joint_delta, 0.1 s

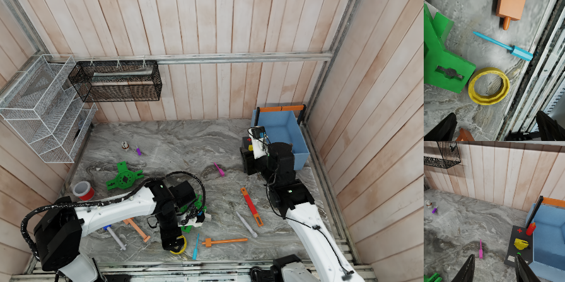R joints 12 58 51 -12 -7 -3, 346 -211 293, 88 32 -34, 34 -94 0, 47. L joints -54 99 69 -64 13 21, 135 51 75, -23 -6 -97, -94 -26 24, 90. Camera -115 -96 903, 63 1 -78, -2 -100 -3

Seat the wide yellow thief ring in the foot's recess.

R500500500500500500501 L431474455556389299501
